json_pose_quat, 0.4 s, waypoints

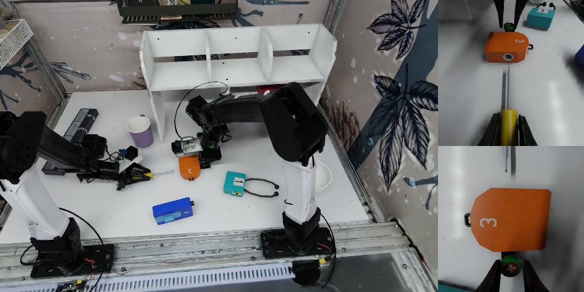R 285 -55 44, 5 22 -97, 99 12 8, 24. L 257 141 20, 12 -87 -49, -99 -14 1, 19. Camera -227 -69 712, 65 -5 -76, -8 -100 -1
{"right": {"position": [0.285, -0.055, 0.044], "rotation": [0.053, -0.655, -0.747, -0.102], "gripper": 0.024}, "left": {"position": [0.257, 0.141, 0.020], "rotation": [0.336, 0.652, -0.564, 0.379], "gripper": 0.019}}

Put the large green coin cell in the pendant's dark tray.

{"right": {"position": [0.285, -0.058, 0.039], "rotation": [0.055, -0.660, -0.744, -0.091], "gripper": 0.018}, "left": {"rotation": [0.336, 0.651, -0.565, 0.379], "gripper": 0.000}}
